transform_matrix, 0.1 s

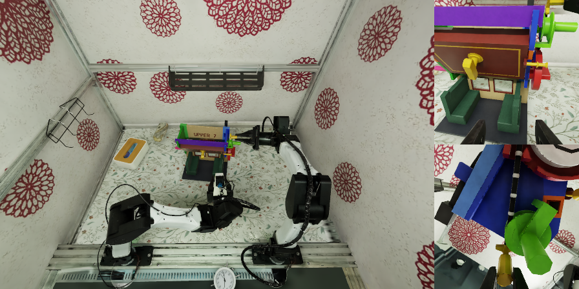R 399 -159 290, 21 96 -16, -84 10 -53, 13. L 254 -72 187, 100 4 -8, 4 -100 0, 45. Camera -130 -64 879, 64 0 -77, -1 -100 0
right matrix: 0.491 -0.845 0.212 0.399 -0.248 0.098 0.964 -0.159 -0.835 -0.526 -0.161 0.290; gripper: 0.013
left matrix: 0.080 0.038 0.996 0.254 0.005 -0.999 0.038 -0.072 0.997 0.002 -0.080 0.187; gripper: 0.045

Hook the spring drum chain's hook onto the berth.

right matrix: 0.610 -0.759 0.229 0.385 -0.253 0.087 0.964 -0.158 -0.751 -0.646 -0.139 0.293; gripper: 0.011
